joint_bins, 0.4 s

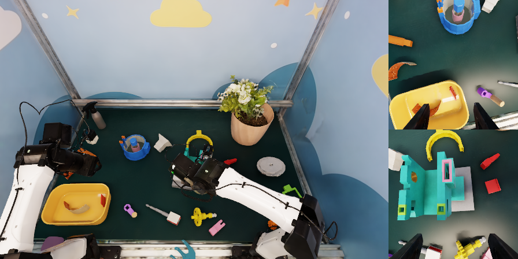R joints 58 83 75 -65 27 67, 231 -93 194, 52 -4 -85, -22 -97 -9, 84. L joints 6 68 74 -72 9 19, 260 308 231, 41 -10 -91, -26 -97 -1, 55. Camera -117 -63 898, 63 0 -77, 0 -100 0

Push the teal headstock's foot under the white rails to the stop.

78 123 113 142 60 90 73 128 128 128 128 128 128 147
